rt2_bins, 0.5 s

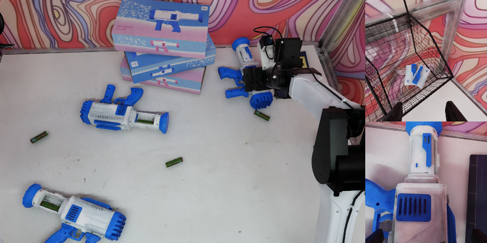R 587 -283 59, 64 10 -76, 16 -99 0, 92. L 503 426 367, 52 74 -43, 82 -57 1, 47. Camera 20 -17 795, 49 -3 -87, -3 -100 2

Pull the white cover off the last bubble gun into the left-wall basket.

0 128 128 129 128 128 128 0 97 86 101 92 128 134 123
